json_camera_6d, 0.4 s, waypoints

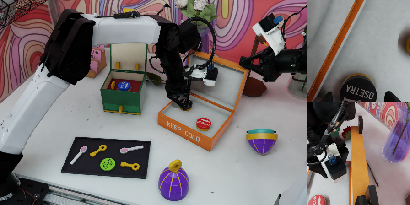R 248 -105 693, -68 -6 73, 66 -48 58, 0. L 98 -9 804, 35 75 56, -15 63 -76, 55. Camera 566, 0 -77 -64
{"right": {"position": [0.248, -0.105, 0.693], "rotation": [-0.309, -0.878, -0.366, 0.662, -0.475, 0.580], "gripper": 0.000}, "left": {"position": [0.098, -0.009, 0.804], "rotation": [0.926, -0.181, -0.330, -0.148, 0.631, -0.762], "gripper": 0.055}}

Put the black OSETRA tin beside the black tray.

{"right": {"position": [0.248, -0.105, 0.693], "rotation": [-0.309, -0.877, -0.368, 0.661, -0.476, 0.580], "gripper": 0.000}, "left": {"position": [0.096, -0.002, 0.811], "rotation": [0.934, -0.180, -0.308, -0.130, 0.632, -0.764], "gripper": 0.056}}
